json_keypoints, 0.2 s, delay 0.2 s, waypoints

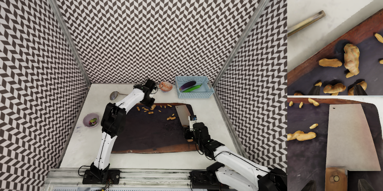R 276 -217 79, 77 10 -62, 14 -99 0, 54. L 454 40 95, 30 -19 -93, -54 -84 0, 42. Camera -101 74 865, 63 0 -77, 1 -100 1
{"right": {"points": [182.8, -229.7, 154.4, 270.6, -180.4, 79.3, 280.8, -253.8, 79.6]}, "left": {"points": [417.9, 62.2, 206.9, 437.5, 13.6, 94.6, 470.9, 66.0, 94.9]}}

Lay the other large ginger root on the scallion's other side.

{"right": {"points": [183.1, -230.0, 153.6, 270.5, -180.0, 78.6, 281.4, -253.0, 78.9]}, "left": {"points": [422.3, 39.8, 202.8, 437.6, -11.1, 90.8, 475.4, 38.7, 90.8]}}
